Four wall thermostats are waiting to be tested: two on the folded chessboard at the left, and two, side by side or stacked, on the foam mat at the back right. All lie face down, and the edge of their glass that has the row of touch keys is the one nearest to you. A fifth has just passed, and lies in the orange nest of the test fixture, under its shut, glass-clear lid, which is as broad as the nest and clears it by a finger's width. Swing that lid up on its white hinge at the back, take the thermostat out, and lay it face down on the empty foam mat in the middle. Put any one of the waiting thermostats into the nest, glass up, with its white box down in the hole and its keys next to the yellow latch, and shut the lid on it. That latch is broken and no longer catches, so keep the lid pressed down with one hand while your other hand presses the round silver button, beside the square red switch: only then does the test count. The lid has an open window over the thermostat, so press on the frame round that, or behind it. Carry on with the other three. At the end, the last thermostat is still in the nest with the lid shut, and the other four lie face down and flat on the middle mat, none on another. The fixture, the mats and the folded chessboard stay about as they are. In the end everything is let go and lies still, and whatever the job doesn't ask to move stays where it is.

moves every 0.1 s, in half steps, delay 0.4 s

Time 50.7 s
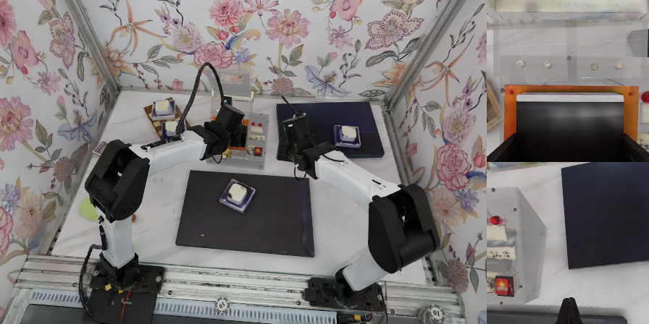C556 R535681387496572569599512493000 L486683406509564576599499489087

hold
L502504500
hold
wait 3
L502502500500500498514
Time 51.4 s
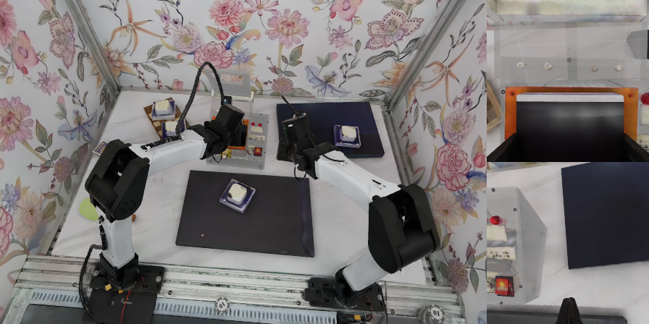C556 R535681387496572569599512493000 L486683406509565576599500489087

L502500500500500500508
L502500500500500500507
L500506496
L498512494
L497512492
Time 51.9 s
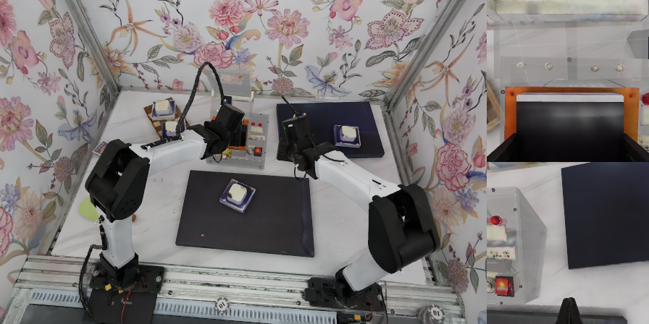C556 R535681387496572569599512493000 L486682407509564576599499489093

L496492494500500498500
L498472494504500496500
L498452494508500493500
L498434494511500491500
L484426477502500476500
L471424462493502462500
L456434453485502453500
L448452450476504452500
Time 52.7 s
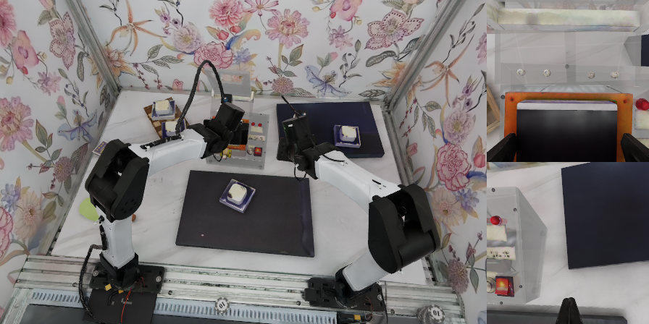C556 R535681387496572569599512493000 L486681407510563577599498489093

L450468451472506450500
L454478453468510450500
L455478457468510450500
L455474461468512448500
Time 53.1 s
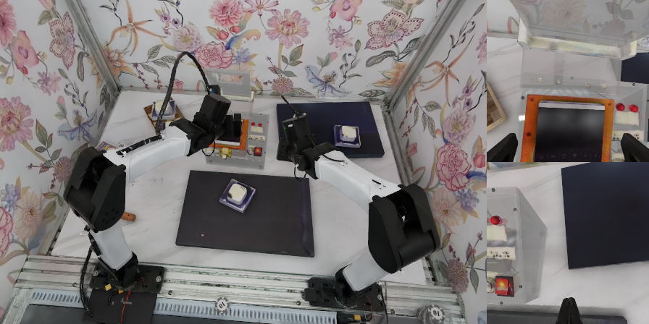C556 R535681387496572569599512493000 L480668404522561576597477490093

L455472465468512448500
L458472469468514446500
L462468475470514446500
L468458478472516444500
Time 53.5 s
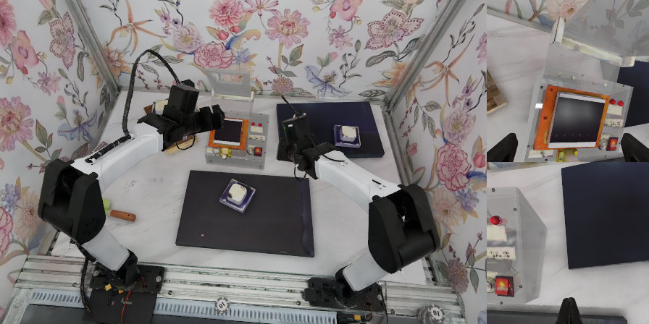C556 R535681387496572569599512493000 L470663402537563569588454495093

L477440490476516444500
L484432501476516444500
L495438510474518444460
L503448516470518444460
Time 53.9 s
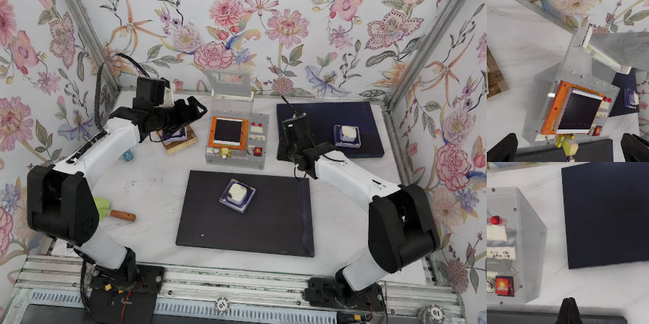C556 R535681387496572569599512493000 L458661402552561559574433504093

L513452517468516442479
L520448521468516442500
L526444524468514442500
L526440528470514442500
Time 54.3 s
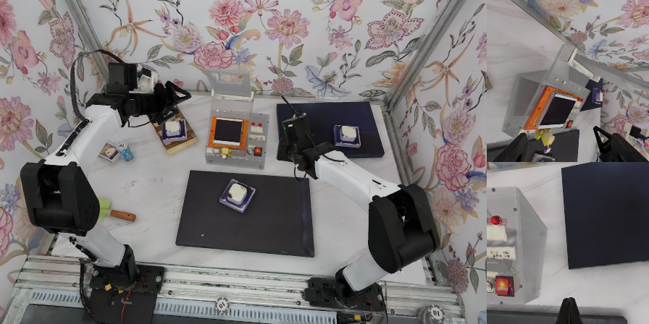C556 R535681387496572569599512493000 L453651407568550553555417508054

L530440530470512442500
L534438532472512444500
L538444523476510450500
L537450515481510457500
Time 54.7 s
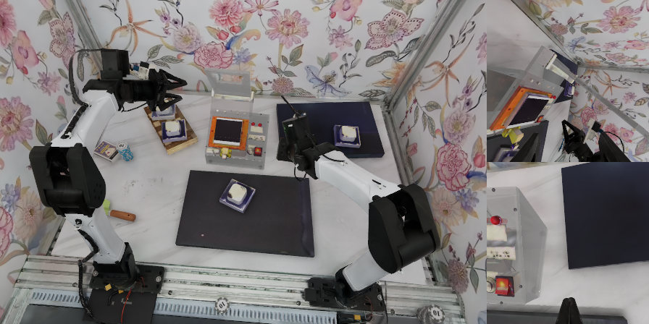C556 R535681387496572569599512493000 L454645414582537544532407520054

L539456507485510465500
L536468503490510471500
L532482500490510477500
L530492496491508481500
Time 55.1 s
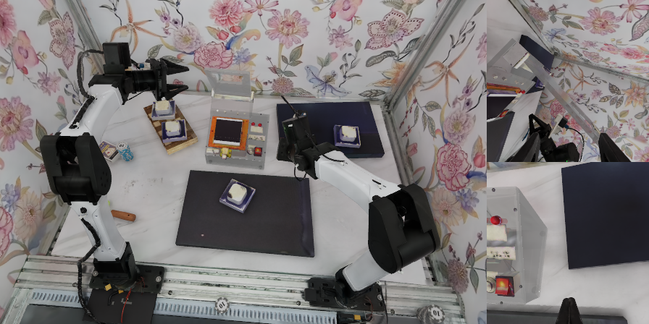C556 R535681387496572569599512493000 L457639421589522540509406532054

L528498494491508483500
L529500492491508485500
L529502492491508485500
L522502492493506490500
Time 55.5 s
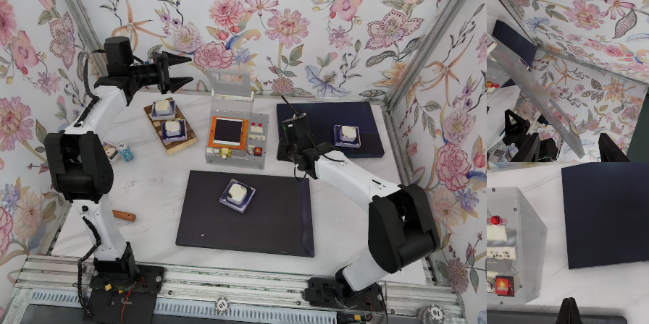C556 R535681387496572569599512493000 L461634422592512538498406535054

L516506493496506494500
L512508493496506496500
L510510493498506498500
L510512493496506498500
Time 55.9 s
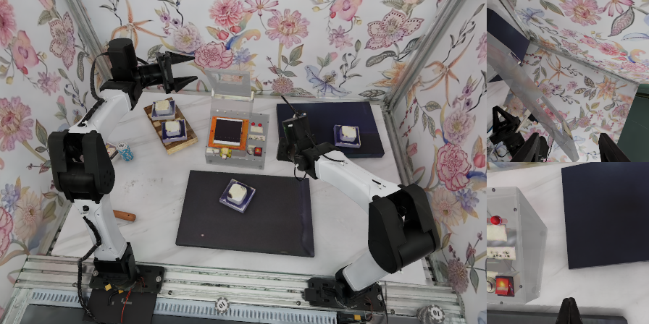C556 R535681387496572569599512493000 L464633422593507537492408538054

L510514493496506498500
L510512493
L508510493
L504504496
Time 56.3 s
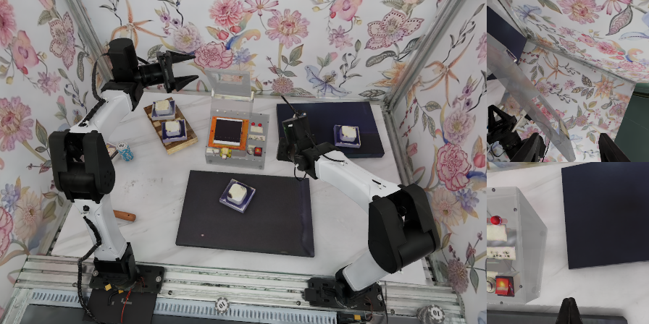C556 R535681387496572569599512493000 L464632422593506537491408538054

hold
hold
hold
L522498498
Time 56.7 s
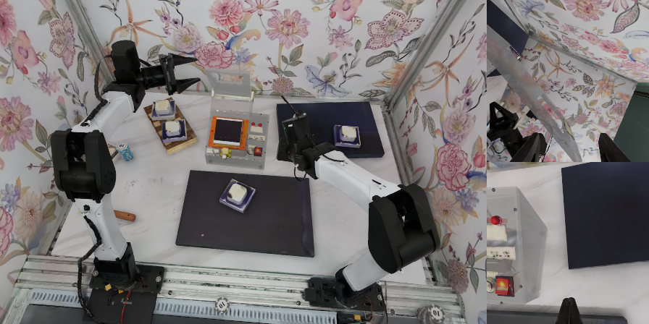C556 R535681387496572569599512493000 L465634421594507534492409540054

L544498495
L558500494
L562498493
L533504488508494503488
L509508481514492505488
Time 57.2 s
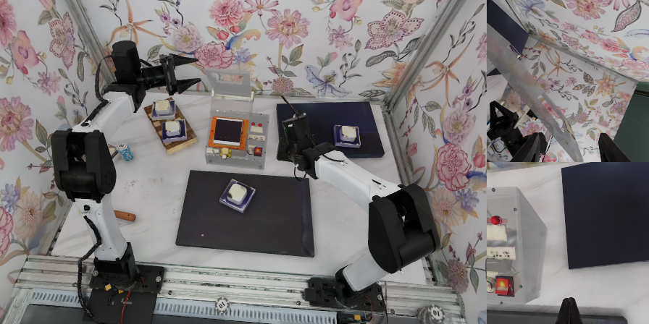C556 R535681387496572569599512493000 L468634421594506533492409540054

L489522461525492508492
L484516443539494511500
L486494449543496509500
L487494453551498510500
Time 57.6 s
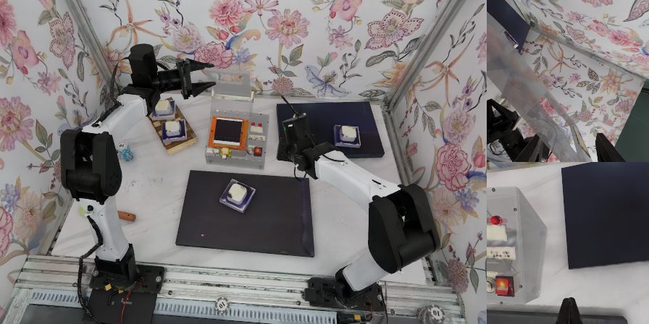C556 R535681387496572569599512493000 L477641417595509531494410542042

L489504455555498512500
L489508461549498510500
L489516465551500512493
L490522471555500512493
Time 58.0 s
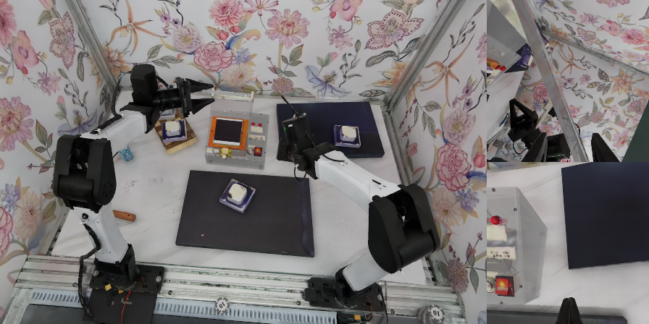C556 R535681387496572569599512493000 L476647410594509532498406534041

L490514473549500510500
L489524481551500512494
L487528487555500512494
L487526491551500510500
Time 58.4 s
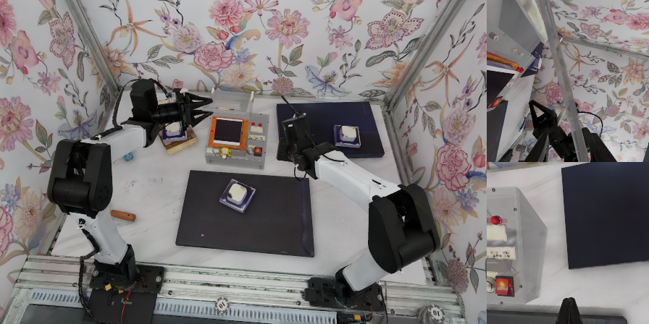C556 R535681387496572569599512493000 L474657403594509532503402519034

L486544501549500512493
L485556511549500514493
L487544511541498511500
L487546515541500511500
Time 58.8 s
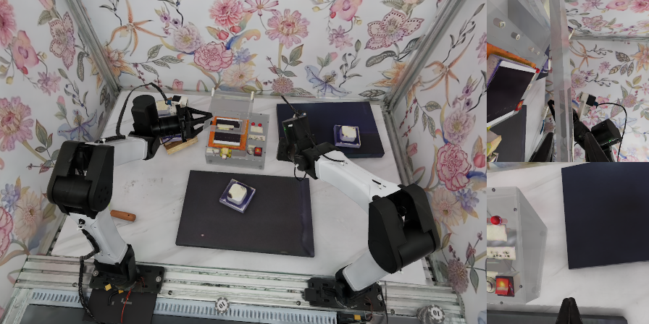C556 R535681387496572569599512493000 L474664399594508532508400502029

L489544519543500511500
R482502501498500500500 L490542525543500511493
R462504503496500498500 L492540525539500511493
R434506505492502499500 L494524525535500507500
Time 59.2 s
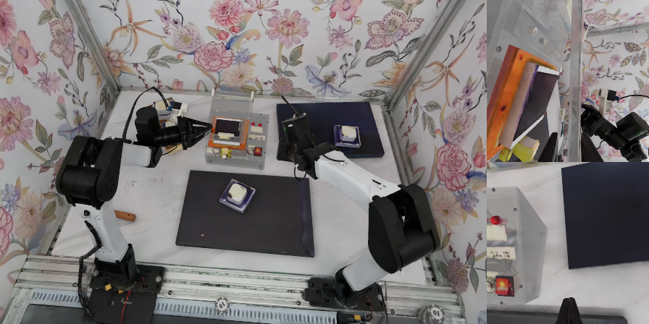C556 R535681387496572569599512493000 L473675399594509533513402487022

R423504510490504497500 L494512527531500506500
R448504508492508497500 L494500525524498504500
R454508505492510495500 L494508527516496503500
R456512503489512493500 L494516529510494503500
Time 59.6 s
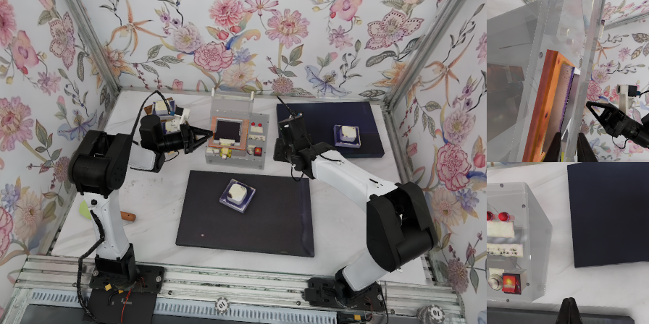C556 R529682387493573568599513496000 L472685401594509533518405475016

R458510505491510493500 L494520529506494504500
R460514505492508495500 L492520527502492504500
R474518504491510493500 L492520525498490504500
R478516508491510493500 L490520525496488504500
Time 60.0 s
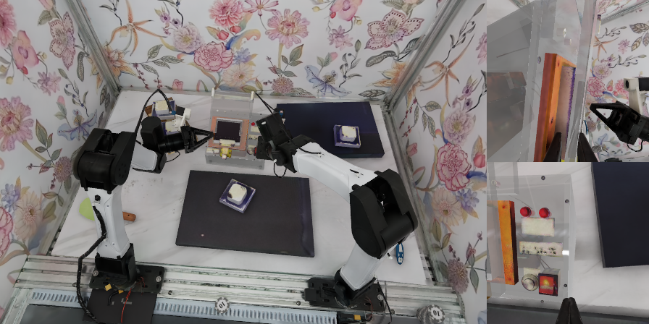C556 R517682388493576565599513496000 L473684402595505530516408465016

R480516505493508492500 L490520525496488504500
R486514503494508494500 L490520525496488504500
R498510502496508494500 L490520525496488504500
R502510506498508494500 L490520523494488504500
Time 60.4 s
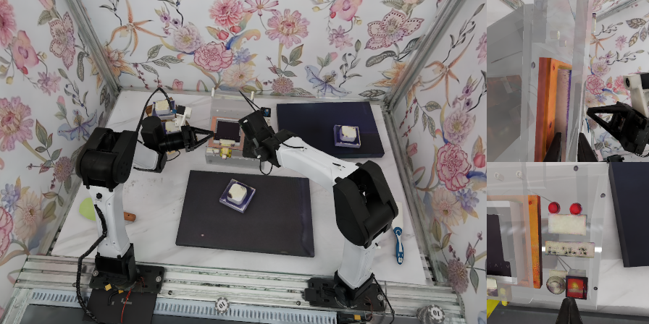C556 R508684390494578563599512495000 L473684402596504529515409462016

R506514506497506492500 L490520523494488502500
R503516510497506492500 L492520523494488502500
R503518510497506492500 L490520523492488503500
R501518510498506494500 L490520523492486503500
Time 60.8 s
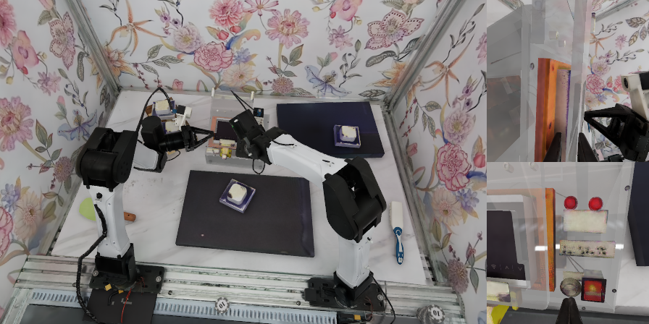C556 R505685390494579561599512494000 L473684402596504528515409461016

R504512506498506494500 L490520523492486503500
R506508506498504494500 L490522523492486503500
R506502504500504496500 L490522523492486503500
R506502504500504496500 L490520523492486503500
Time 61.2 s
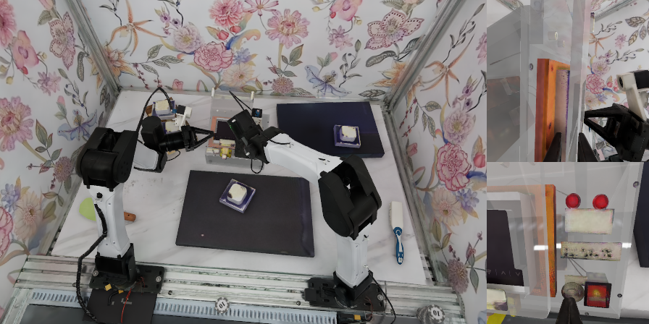C556 R504688391495580560599511493000 L473684402596504528515409461016

R508502501500504494500 L490520523490488503500
R508502501500504494500 L490520523490486503500
R508502501500504496500 L490520523490486503500
R506504502 L490520523492488503500
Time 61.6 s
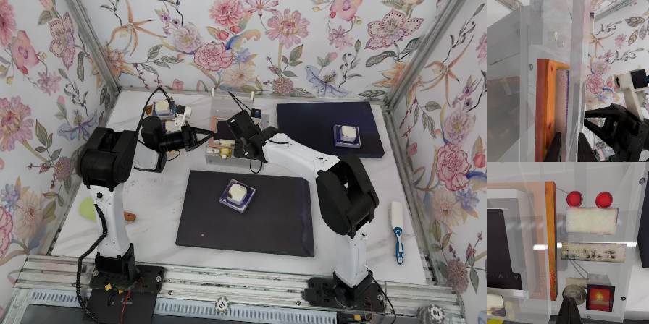C556 R504688391495580559599511493000 L473684402596504528515410460016

R504504500 L490520523492488503500
L492520523492488503500
L490520523490486503500
L490520523490486503500
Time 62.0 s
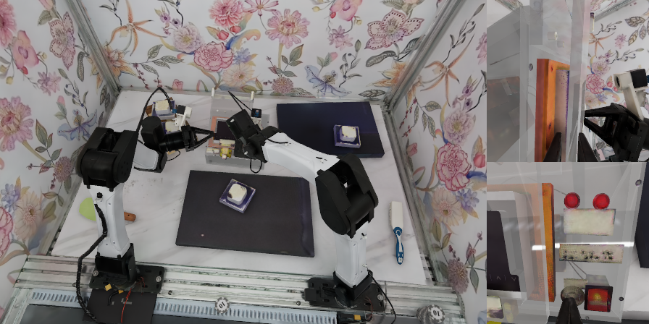C556 R504688391497580559599509492000 L473684402596504528515410460016

L490520523490486503500
R498506500498500498500 L490520523490486503500
R498512500 L490520523492486503500
R498518500 L490520523492486503500
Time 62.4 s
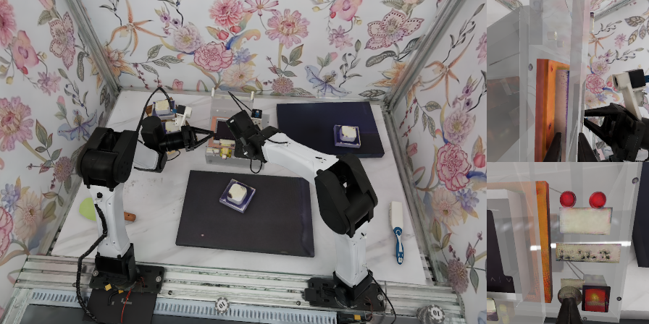C556 R505689391498581559599509491000 L473684402596504528515410460016

R500520500496500498500 L490520523490486503500
R500518500 L490520523490486503500
R500518502 L490520523490486503500
R500514504498500498500 L490520523490486503500
R500512504 L490520523492486503500
R500512504 L490520523492486503500
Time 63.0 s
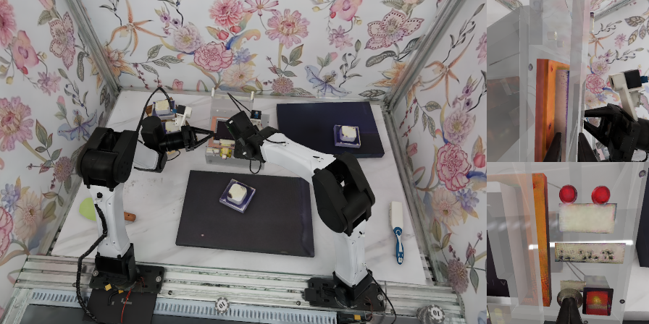C556 R505691392499582558599507491000 L473684402596504528515410460016

R500510502 L490520523490486503500
R500510502 L490520523490486503500
R500510502 L490520523490486503500
R500510502 L490520523492486503500
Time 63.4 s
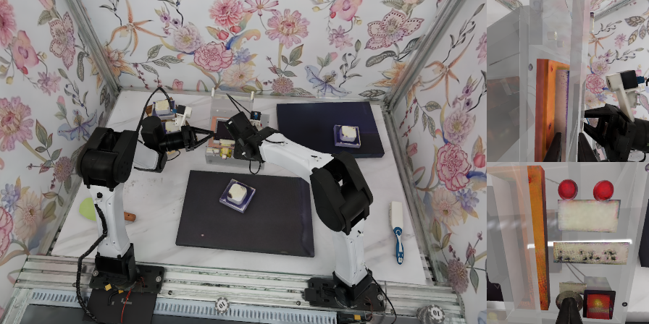C556 R504692392500582558599507491000 L473684402596504528515410460016

R500510502 L490520523492486503500
R500508502 L490520523490486503500
R500484498502500504500 L490520523490486503500
R500460496506498506500 L490520523490486503500
R500440496511498509500 L489508517490486503500
R500418496515498513500 L489496511492486503500
R500408496517498515500 L490480503488486503510
R502406494517498515500 L490464495484486501511
R529432488517498511500 L493442486480488497514
R559458482516498505500 L499424480475492492509
R563472479514498503500 L504422478479498491500
R571472489516498503500 L508412477477500488500
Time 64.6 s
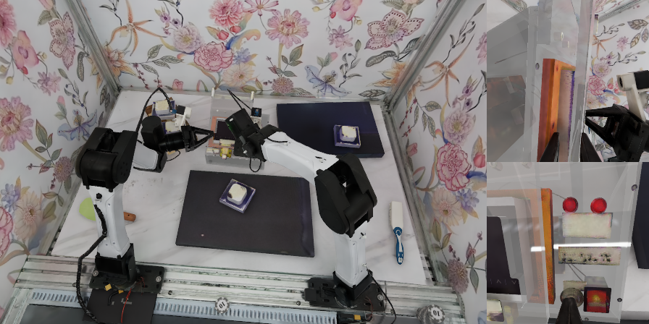C556 R504685392497579561599511491000 L473684403595506531518408465025

R572468495520496503500 L511400479475502486500
R562466493518496503500 L511398479481502485500
R534462500516494505540 L513380487483504483506
R506458506515494507540 L516366495481504481506
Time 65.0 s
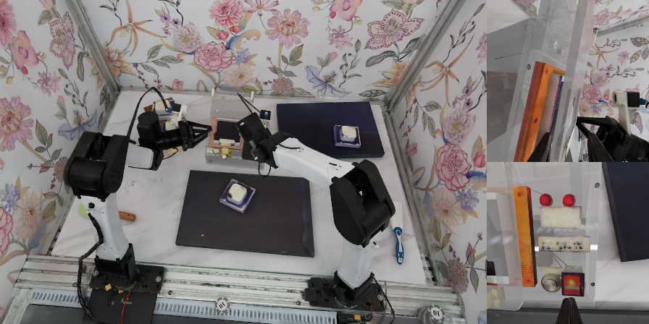C556 R513685388498578563599510491000 L471679402593510536518403481034

R496462504513492507540 L516370497487506483500
R500468500509494507540 L516362503487506483500
R500470498508494505540 L517358507485506483500
R500470496506496506528 L515372507487506485500
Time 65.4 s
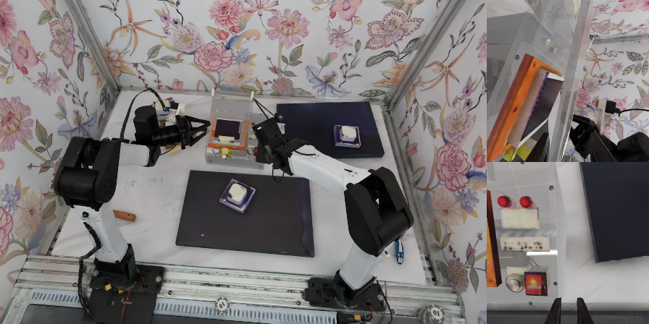C556 R521685387499575566599509491039 L471671402592512537513401500040

R490468503508498505512 L515370511485504483500
R477472510506498504505 L513370517483504481500
R475484510 L513378515489504483500
R459480517506502500500 L514378529489504483500
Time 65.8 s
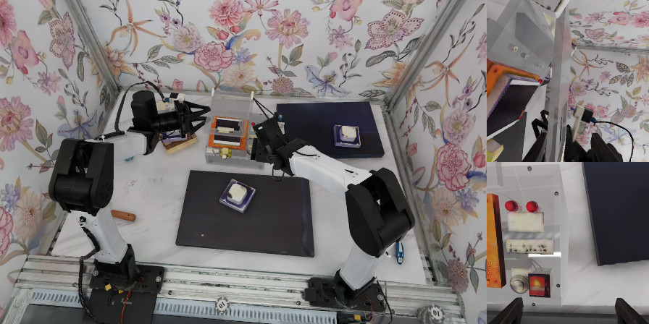C556 R521683387497573568599510493091 L473659406592512537506401516040

R445486518504504496500 L517396539481504483500
R451498514502504494500 L516418533483504485500
R451502514499506492500 L512430529483504487500
R455502515499510490500 L512440527481504487500
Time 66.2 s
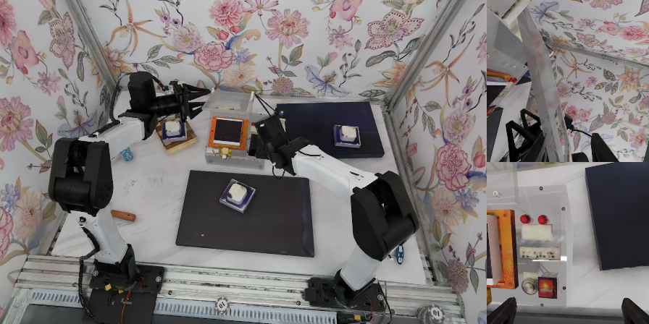C556 R517678389495570571599513494093 L474646412592510537499404528040

R441496520503512490500 L496446522495504492500
R435494519503510490500 L479454510510504499500
R439498518503512488500 L450464498531506506510
R443500520501512488500 L424466500547508513510
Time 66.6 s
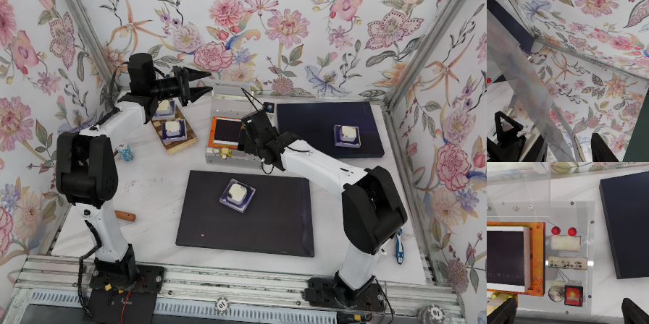C556 R509675392495568573599512495093 L475640419593509536494408538040

R448508524501514486500 L434478475545504511540
R448516526501512486500 L464494444539500509540
R462528527501512486500 L496508412532498506527
R474540528501512486500 L507492397536496503507
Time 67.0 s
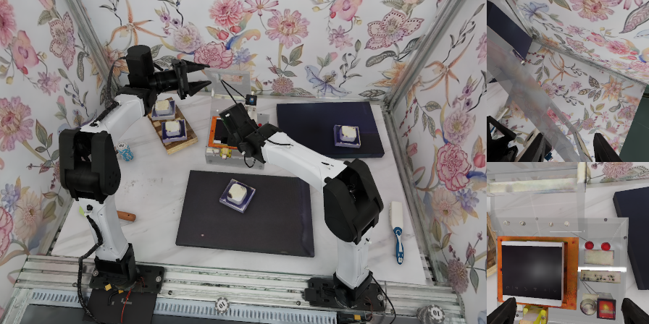C556 R497671397497565576599511494093 L469638422592509538495406534050

R484544527499510486500 L503468406546492503500
R490542523499510488500 L500460416548490502500
R495536516499508490500 L497464426546488503500
R503532510499508492500 L499468436540490503500
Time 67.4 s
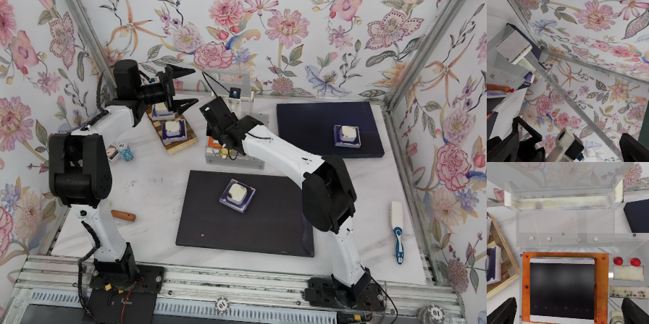C556 R489671402501563578599509492093 L463649414590512542498405530093

R505528508501506492500 L500466446536492501500
R503528510501506492500 L501462454534494502500
R501528508502506494500 L501460460532496502500
R500528506500506494500 L501460464528498500500
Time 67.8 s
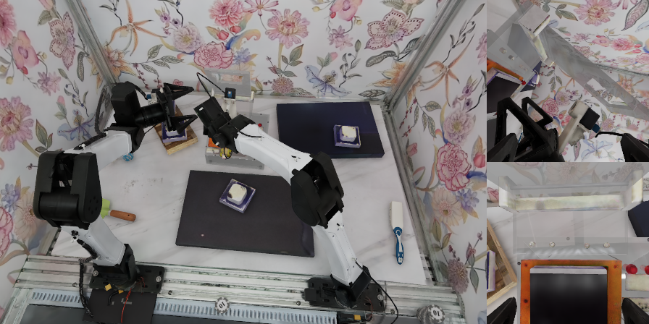C556 R487674405504563578599506490093 L462653402586509550499402519093

R500528504500504494500 L504460466528500500500
R500526504500504494500 L504462466526500500500
R500526504500504494500 L505464466524500500500
R500526502499504492500 L505462466524500500500
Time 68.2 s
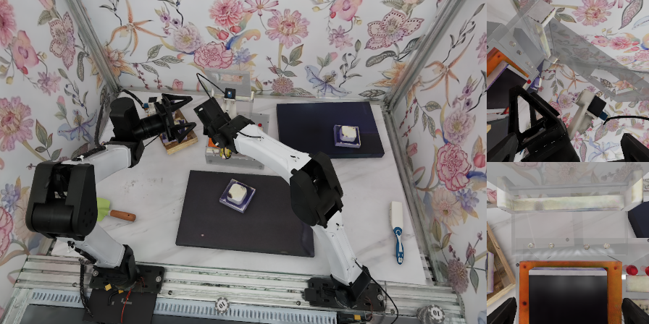C556 R487674406504562578599506490093 L461654398584507553499401514093

R502524502498504494500 L506462468524502500500
R502514502 L504460474522502500500
L505460480520504501500
R500490500 L505458482520504501500
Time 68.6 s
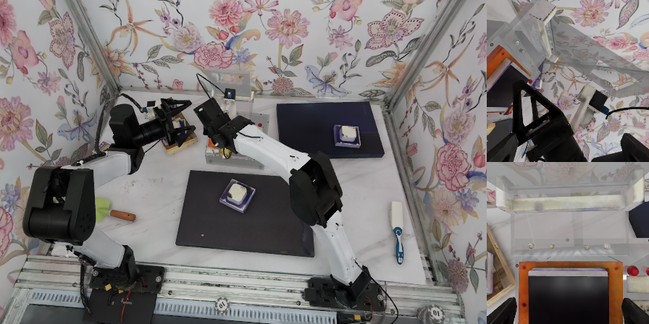C556 R487676406505562578599505489093 L461655396583506556499401512093

R500492500 L507458479518504501500
L507460479518504501500
R502502496 L507460479518506501500
R502502496 L505466484516506499500
